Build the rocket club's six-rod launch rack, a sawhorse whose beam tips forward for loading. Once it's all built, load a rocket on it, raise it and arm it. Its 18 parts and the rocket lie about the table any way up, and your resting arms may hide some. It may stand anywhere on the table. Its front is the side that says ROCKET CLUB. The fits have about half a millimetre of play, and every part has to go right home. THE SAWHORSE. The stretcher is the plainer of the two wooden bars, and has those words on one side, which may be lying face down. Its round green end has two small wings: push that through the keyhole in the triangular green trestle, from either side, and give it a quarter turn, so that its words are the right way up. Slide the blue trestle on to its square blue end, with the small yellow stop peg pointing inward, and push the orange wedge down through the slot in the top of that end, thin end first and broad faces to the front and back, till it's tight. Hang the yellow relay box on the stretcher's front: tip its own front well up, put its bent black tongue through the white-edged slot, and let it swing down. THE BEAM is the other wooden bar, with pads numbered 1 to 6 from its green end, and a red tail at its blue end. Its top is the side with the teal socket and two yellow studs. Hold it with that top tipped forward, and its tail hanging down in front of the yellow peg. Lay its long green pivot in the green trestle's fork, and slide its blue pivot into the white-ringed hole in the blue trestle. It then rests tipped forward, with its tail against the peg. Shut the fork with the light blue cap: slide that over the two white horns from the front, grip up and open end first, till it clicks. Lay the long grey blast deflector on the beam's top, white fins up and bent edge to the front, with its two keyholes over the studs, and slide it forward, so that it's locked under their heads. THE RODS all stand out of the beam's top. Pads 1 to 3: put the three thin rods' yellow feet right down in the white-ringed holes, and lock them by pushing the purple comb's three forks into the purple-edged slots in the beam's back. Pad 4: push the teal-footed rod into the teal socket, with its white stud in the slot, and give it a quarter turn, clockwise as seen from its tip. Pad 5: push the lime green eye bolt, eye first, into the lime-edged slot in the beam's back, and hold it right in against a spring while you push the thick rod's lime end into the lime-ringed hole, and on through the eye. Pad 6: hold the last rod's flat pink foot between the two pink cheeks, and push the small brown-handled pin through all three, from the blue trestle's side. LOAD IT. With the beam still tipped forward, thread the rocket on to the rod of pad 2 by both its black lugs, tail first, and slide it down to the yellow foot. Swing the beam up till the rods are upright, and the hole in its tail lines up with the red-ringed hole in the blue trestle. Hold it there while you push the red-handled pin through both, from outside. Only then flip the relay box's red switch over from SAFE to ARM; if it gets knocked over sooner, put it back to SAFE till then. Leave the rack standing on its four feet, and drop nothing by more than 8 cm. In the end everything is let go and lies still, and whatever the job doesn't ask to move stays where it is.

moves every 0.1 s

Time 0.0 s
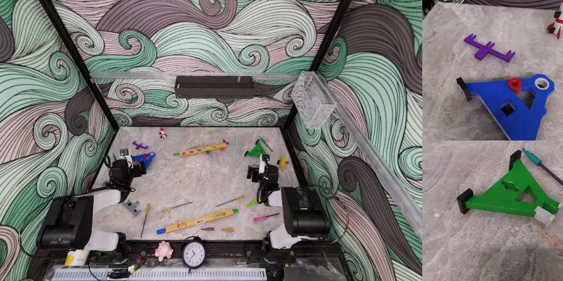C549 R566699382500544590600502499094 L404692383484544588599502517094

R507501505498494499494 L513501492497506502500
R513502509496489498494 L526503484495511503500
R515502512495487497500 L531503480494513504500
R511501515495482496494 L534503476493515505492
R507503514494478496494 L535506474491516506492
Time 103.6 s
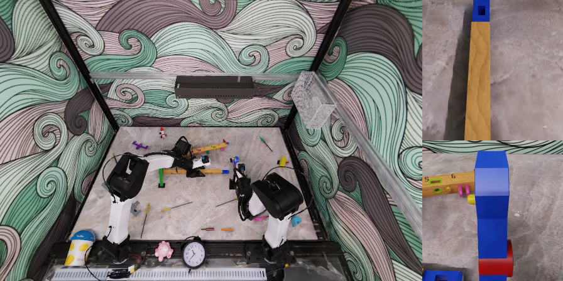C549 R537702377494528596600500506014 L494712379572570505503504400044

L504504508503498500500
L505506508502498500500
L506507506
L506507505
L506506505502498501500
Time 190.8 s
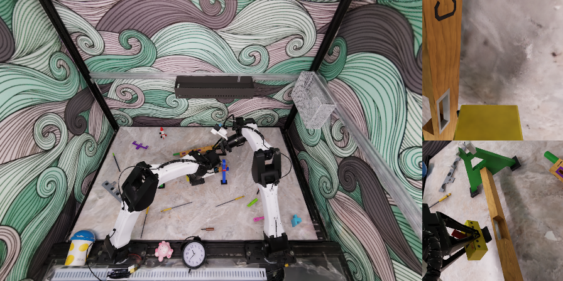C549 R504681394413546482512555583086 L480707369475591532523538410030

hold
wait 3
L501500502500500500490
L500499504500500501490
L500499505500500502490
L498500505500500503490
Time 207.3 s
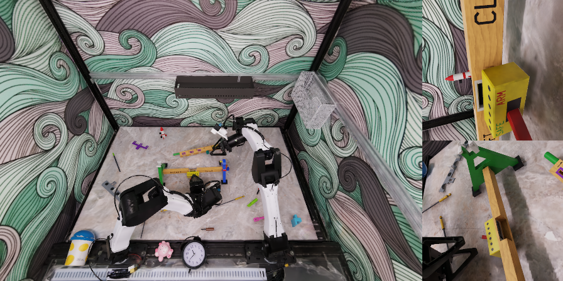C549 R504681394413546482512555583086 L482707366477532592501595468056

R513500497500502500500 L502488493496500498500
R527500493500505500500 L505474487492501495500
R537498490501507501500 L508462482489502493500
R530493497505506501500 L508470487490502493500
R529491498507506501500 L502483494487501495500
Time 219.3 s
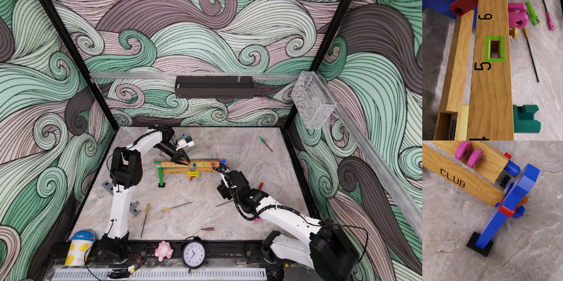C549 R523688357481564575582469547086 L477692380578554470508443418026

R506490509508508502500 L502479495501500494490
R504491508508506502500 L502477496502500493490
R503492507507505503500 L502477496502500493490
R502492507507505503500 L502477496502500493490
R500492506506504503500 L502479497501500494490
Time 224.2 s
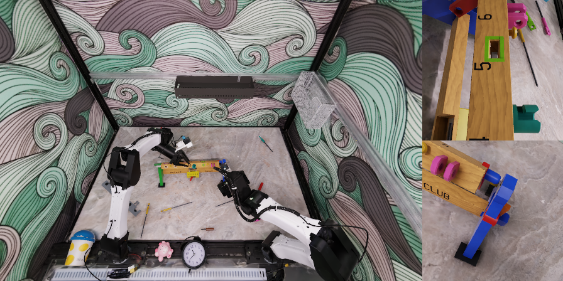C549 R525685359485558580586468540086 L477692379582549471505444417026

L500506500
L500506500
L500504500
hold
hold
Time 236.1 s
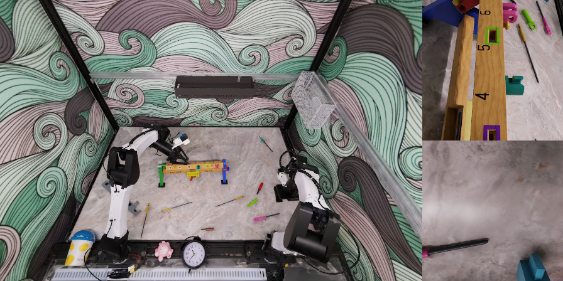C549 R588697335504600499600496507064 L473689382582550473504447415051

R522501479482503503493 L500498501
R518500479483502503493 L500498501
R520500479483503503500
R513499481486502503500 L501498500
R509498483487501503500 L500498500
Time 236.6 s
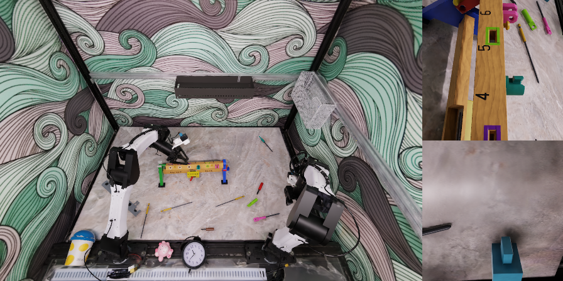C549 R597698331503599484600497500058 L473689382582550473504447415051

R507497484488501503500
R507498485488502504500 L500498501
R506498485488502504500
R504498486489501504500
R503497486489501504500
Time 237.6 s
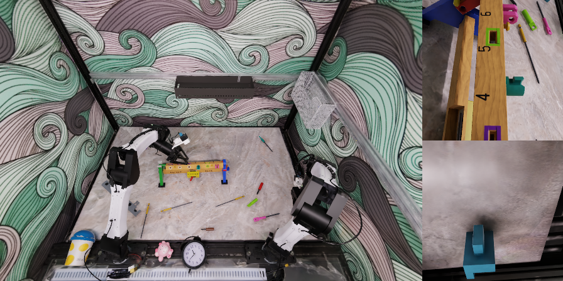C549 R605699329502596473600496496058 L473689382582550473504447415051

R494496490493499504500
R494496491494499504500
R494496491494500505500
R495497492495500504500
R495498493496500503500
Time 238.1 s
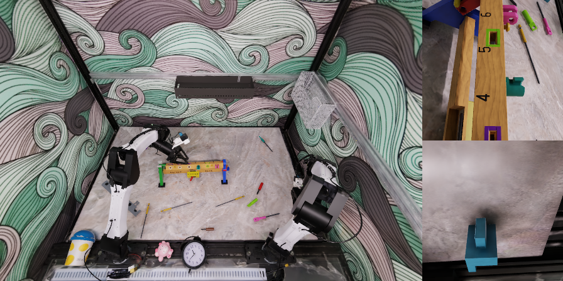C549 R604699327500595469600499496058 L473689382582550473504447415051

R496498495497500502500
R498499497
hold
hold
hold
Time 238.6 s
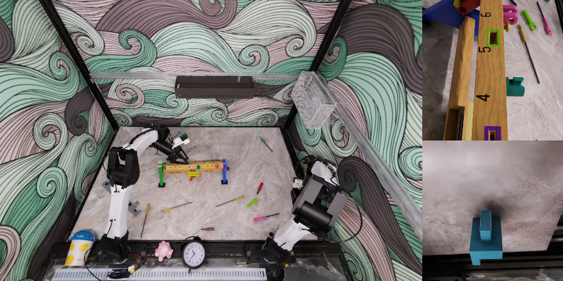C549 R603698326499594467600500496058 L473689382582550473504447415051

hold
R499506497
R497512493501499500500
R495518489
R494521487501498500500
R498513494502498498500
R501506500504499497500
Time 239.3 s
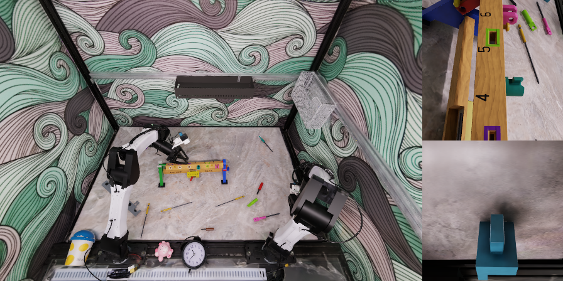C549 R601705322497593464600503498058 L473689382582550473504447415051

R503508500504499497500
R501514496503499497500
R500513495503499498500
R501513496503500498500
R503513498504500498500
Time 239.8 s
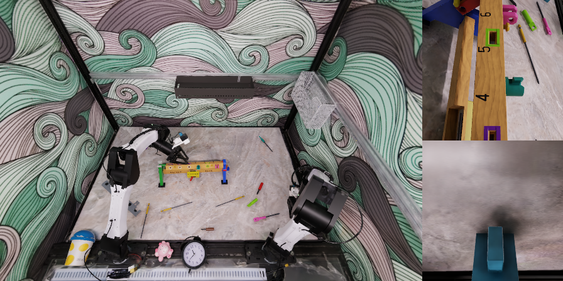C549 R601709320497594465600502498058 L473689382582550473504447415051

R502514497503500498500
R501510498
R501509499
R501510498
R499512496
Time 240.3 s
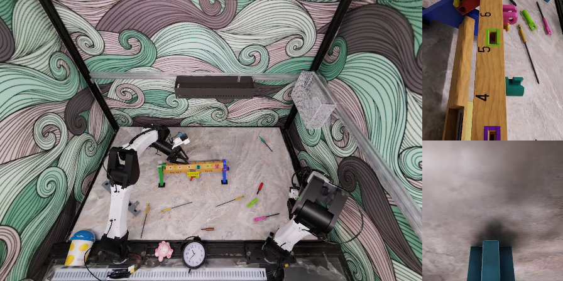C549 R601711320498594467600501498058 L473689382582550473504447415051

R499512495
R499512496
R500510497
R500508498
R500506498
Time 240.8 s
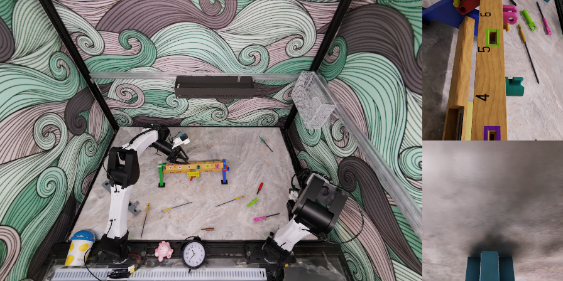C549 R602714319499594467600500498058 L473689382582550473504447415051

R499505497
R498505497
R498503498
hold
hold
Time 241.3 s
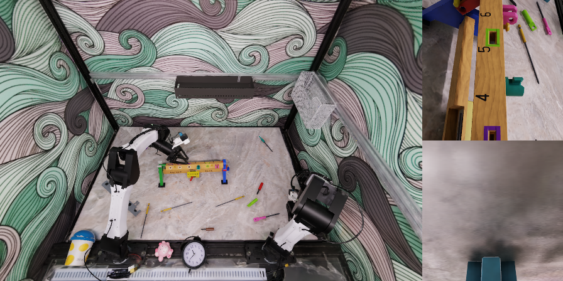C549 R601715318499594467600500498058 L473689382582550473504447415051

R500500500500500500460
R500500499500500500460
R500500499500500500460
R499500499500500500470
R499500500500500500470
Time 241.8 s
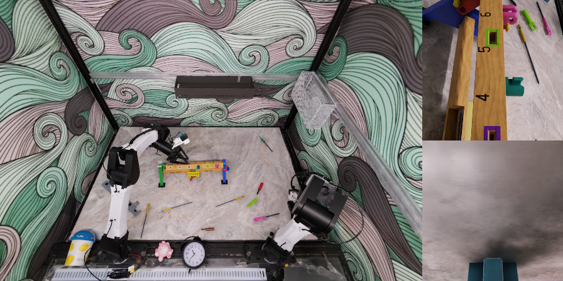C549 R601715319499595467600500498030 L473689382582550473504447415051

R500500500500500500470
R500500499
R500500499
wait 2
R499485500 L492484499496494500500
R498469500 L484468499493487499500
R484467505504500500490 L479457496491484499500
R472470511509500499490 L476453496491482498500
R465479512510500500490 L481462497492485498500
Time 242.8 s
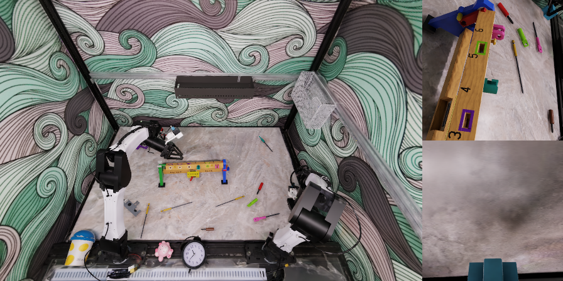C549 R598707320503596472600498501030 L467675381586548482516441421051

R457488511510501503490 L484475496490486498500
R455492511510503504490 L485484496489487498500
R452494514512503503490 L483487496488486499500
R465494512510504503490 L487489499493490499500
R466494513511505503490 L486489500494490499500
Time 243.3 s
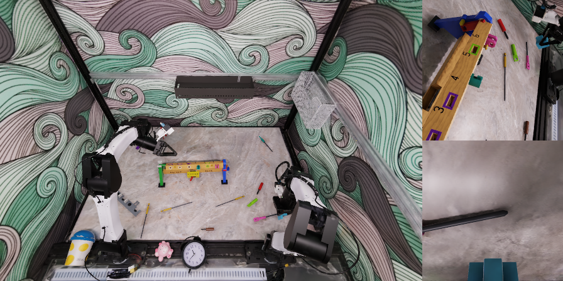C549 R582705323502599484600499504030 L461668380589544490527431433051

R463494515512506503490 L485492500494489499500
R455494517514504502490 L481494499492488500500
R466494516512505503490 L485495501494490500500
R467494517512506503490 L484497502495490500500
R464495518512507503490 L483502501493490500500
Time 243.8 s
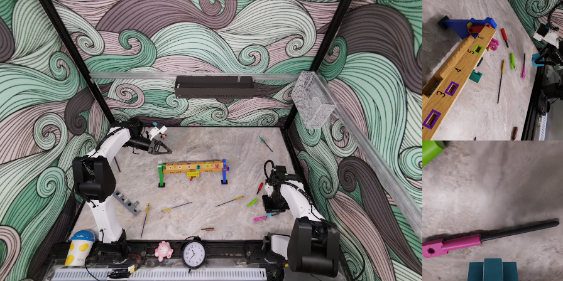C549 R569704326501600495600499505030 L455665379590544497535425444051

R455494520515504503490 L480504501492488501500
R466493518513506503490 L484503503495491501500
R467493519513507503490 L484503502495491501500
R464493520514507503490 L483504501494490501500
R455492522516505503490 L479507500492488501500
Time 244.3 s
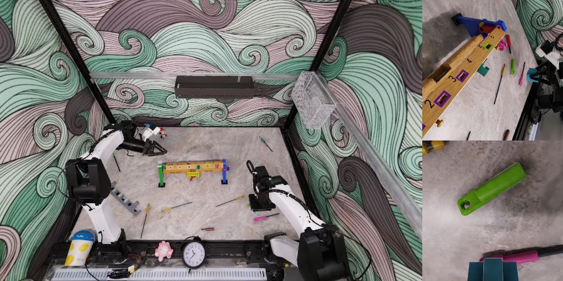C549 R554703329500600507600500507030 L449666379590544504541419457051

R468493520514506503490 L483506501495491501500
R469492522514507503490 L484506502495491501500
R466491523515507503490 L484507501494490501500
R456490524517505503490 L480508499492488501500
R466491523514505503490 L483506500495490502500
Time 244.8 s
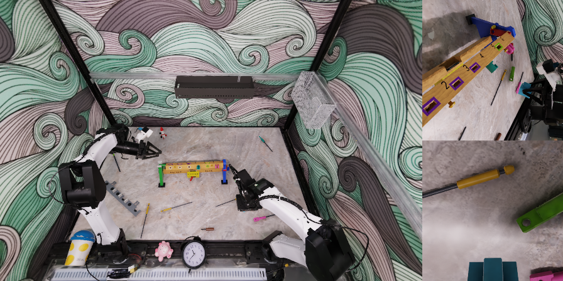C549 R541703331499598518600499508030 L442667379589544511545415472051

R465488527515507504490 L483506500495490502500
R460485530517506504490 L483508499494490502500
R450483531520504504490 L479510498492488501500
R460484528517504505490 L483509500495491502500
R461483529517506506490 L484509499495491502500
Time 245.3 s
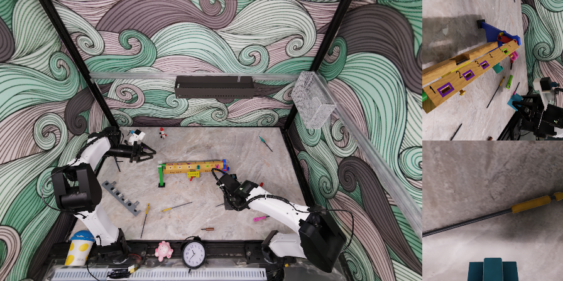C549 R529702335500595530600498507030 L436668378588544518546412486051

R458482529518506506490 L484510498494490502500
R448482530520504506490 L480511496492488502500
R457483526517503506490 L483509498494490502500
R458482527517504506490 L483510499494490502500
R456481527518504506490 L483512497494490502500
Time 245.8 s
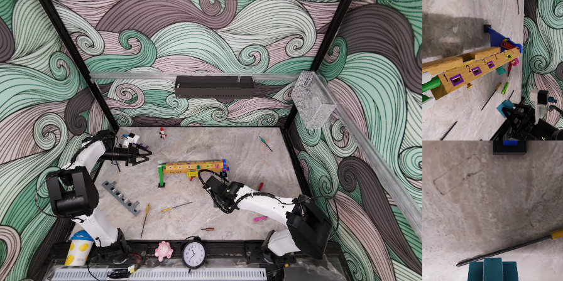C549 R518701339500591541600497507030 L432668376587544524545411499051

R446481527519503506490 L480514496492488502500
R457482523516503507490 L483511497495490503500
R458481524517504507490 L484511497494490502500
R456480525518504507490 L483512497494489502500
R446480526519503507490 L480514495492488501500
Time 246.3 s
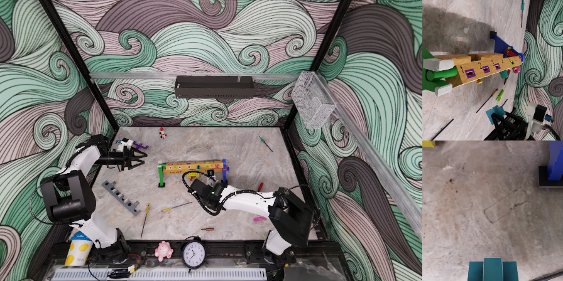C549 R504700344500585553600496507030 L427670374585544530542410513051

R456482522516502507490 L484512497494490502500
R457481522516503507490 L485512497494490502500
R455480522517503507490 L484513495493490502500
R445480523519502507490 L481515493492488501500
R457482519516502507490 L484513496494490502500
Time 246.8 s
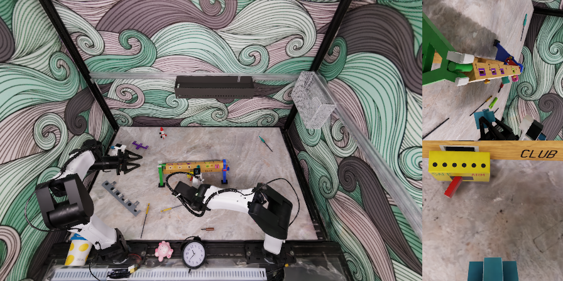C549 R488699349498576565600496508030 L420672371581545538536411528051

R458481519516502507490 L485514495494490502500
R456479520517503506490 L485513495493489502500
R446479522519502507490 L482515493492487501500
R457482516516502507490 L485513495494490502500
R460482516516502506490 L485514495494490501500
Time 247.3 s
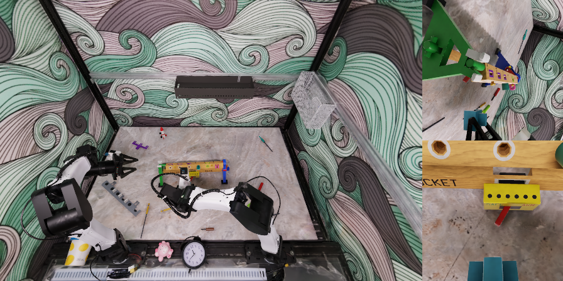C549 R475697353497567575600495508030 L416674369578545544529413540051

R457479518516502506490 L485515495493489501500
R446478520518501506490 L483516492491487500500
R458482515515501506490 L486514494493490501500
R460483514515501505490 L490511498496494503500
R459481515516501505490 L494510500498497504500
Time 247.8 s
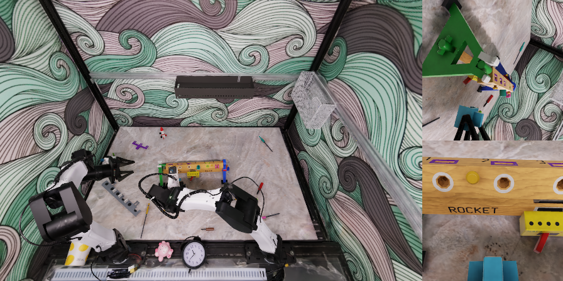C549 R463696357497558582600495507030 L413676366575546548521415549051

R448479518518501505490 L495510500499498504500
R459482512515501505490 L495510500499499504500
R463483510515501505490 L496510500499499504500
R468482510514501504490 L496508500500499504500
R465481512514501506490 L497506500
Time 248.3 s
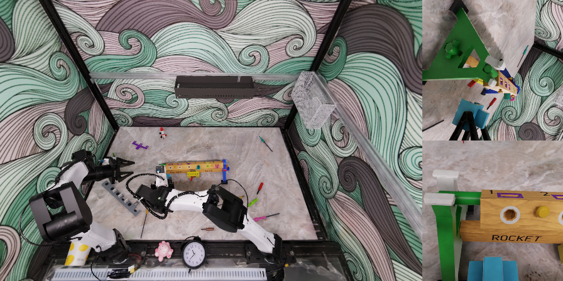C549 R448694362495545589600495508031 L412678366573548548522416550051

R467482510513501506490 L498503500
R471484508511501505490
R476484506510501505490
R481485506508501505490
R487487507507501505490
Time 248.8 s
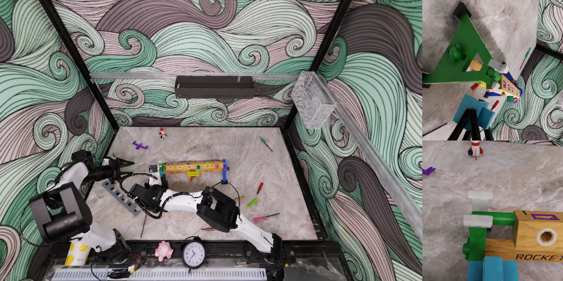C549 R442693365495539592599494508031 L411679367572549549524416550051

R488487509506501506490
R489488511506502506490
R489489513506502506490
R489489512505502506490
R492489511505502506490
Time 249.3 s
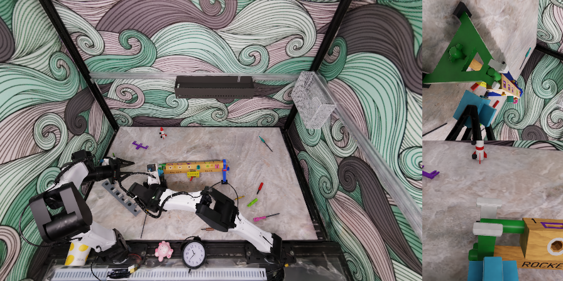C549 R440693366494538592599493509031 L411679366572549549524416550051

R492488508505502507490
R491489505504502507490
R491490504504502506490
R492490504504502506490
R494492503504502505490
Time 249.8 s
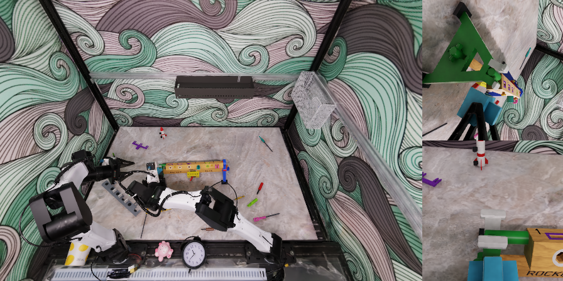C549 R439691368494535593600496508031 L411679366572549549524416550051

R497495502503501504490
R498496501502501503490
R499498501
hold
hold
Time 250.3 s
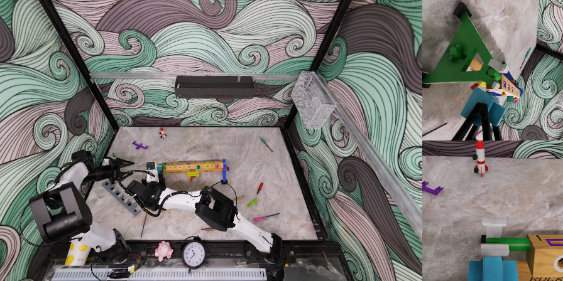C549 R438690369494533594600498507031 L411679366572549549524416550051

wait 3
R500500501
R500501503
R500501504
R500502505500500501490
R500501504
R500501503
R500501502
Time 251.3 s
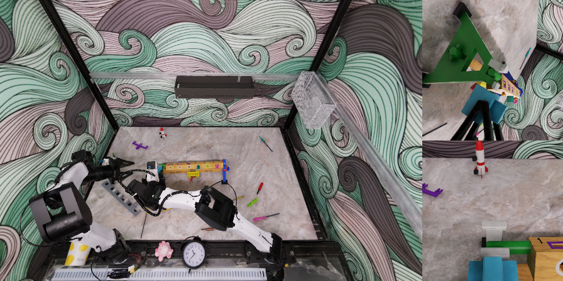C549 R438690369494532594600500506031 L411679366572549549524416550051

hold
hold
hold
hold
hold
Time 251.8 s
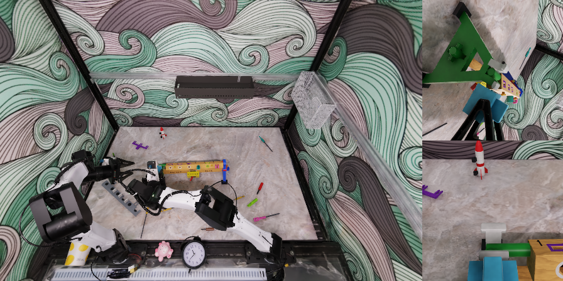C549 R438690370494532594600500506031 L412679366572549549524416550051

R500502499
R499502499
R499502499
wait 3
R500501500
R501501501
R501501502
R501501503
R501501504
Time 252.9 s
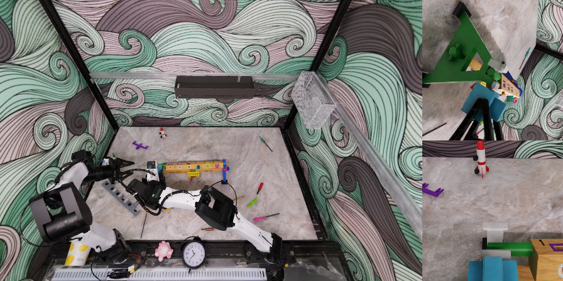C549 R438690370494533594600499507031 L412679366572549549523416549051

R501500504
R501500503
R500499502
R500498503
R500499505
R500499506
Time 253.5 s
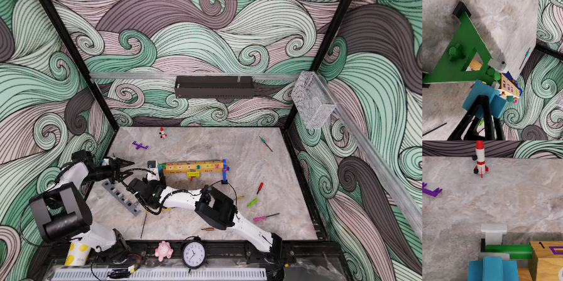C549 R438690371494533594600499507031 L412679366572549549523416549051

R500499507
R500499507
R500499507
R500500505
R500500504
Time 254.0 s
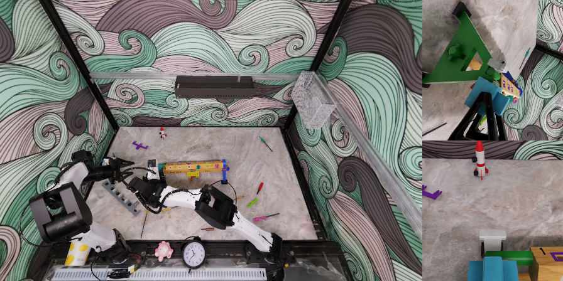C549 R438690372494533594600499507031 L412679366572549549523416549051

R500500502
hold
hold
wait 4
R500500503
R500500505
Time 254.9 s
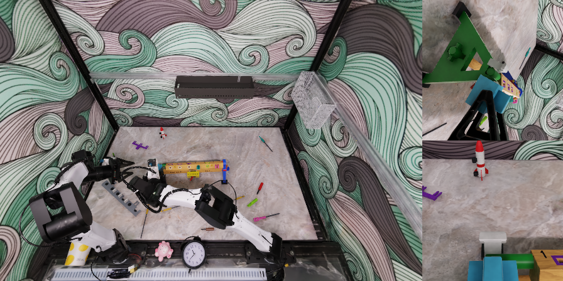C549 R438690373494533594600500507031 L412679366572549549523416549051

R500500508
R500500509
R499500509
R499500508
R499500505
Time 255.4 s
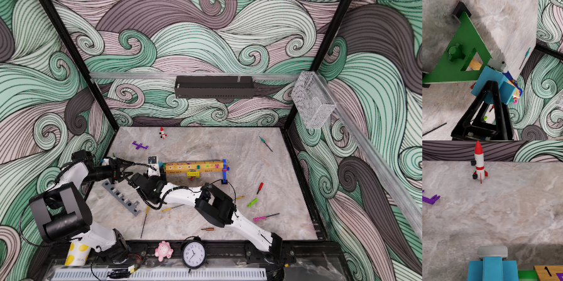C549 R438690376494533594600500506031 L412679366572549549523416549051

R499500502
hold
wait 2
R500501502
R501502505
R502503507
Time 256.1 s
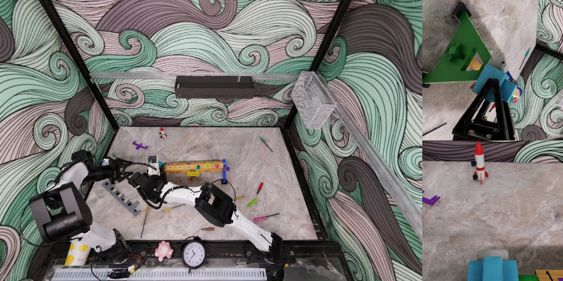C549 R438690377494533594600499507031 L412679366572549549523416549051

R503504508
R503505508500500499490
R504506508
R504506506
R504506505
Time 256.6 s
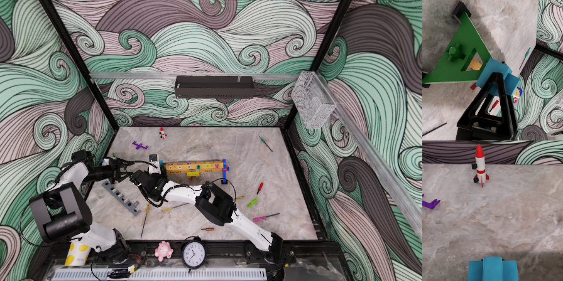C549 R438690379493532594600500507031 L412679366572549549523416549051

R504506503
R504506502
R504506502
R504506502
R504506502
R504506502
R504506502
R504506502
R504506501
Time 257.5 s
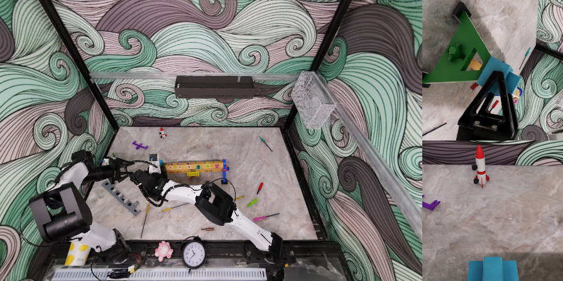C549 R438690380493532594600500507031 L412679366572549549523416549051

R504506501
R504506500
R500503499
R497500499
R497500499
R497500498
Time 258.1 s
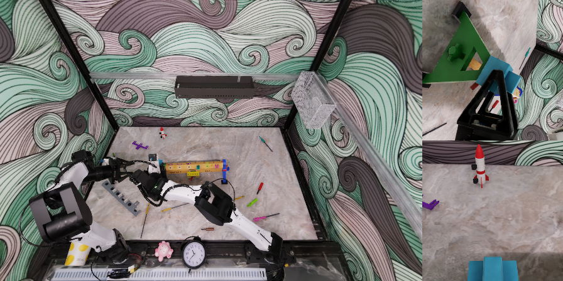C549 R438690380494532594600499507031 L412679366572549549523416549051

R498500498
R498500498
R498500498
R498500499
R498500499
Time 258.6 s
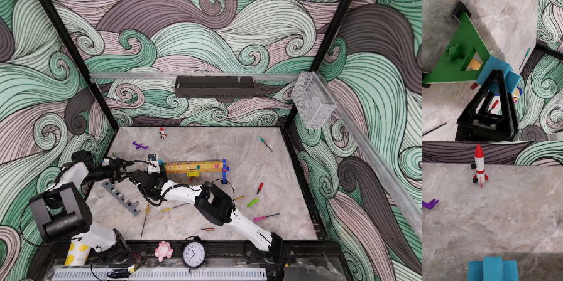C549 R438690380494533594600498507031 L412679366572549549523416549051

R498499499
R498500499
R498500499
R499500499
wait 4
R499500499499499500514
R499500499499499500510
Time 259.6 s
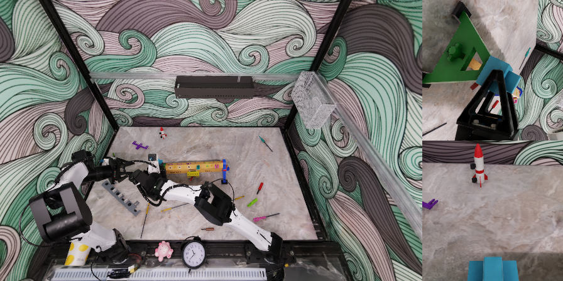C549 R438690380494533594600499506036 L412679366572549549523416549051

R499499499499499500509
hold
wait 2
R500496488 L496503497501506505500
R500492478 L493507494501511510500
R502488468 L490510493502516515500
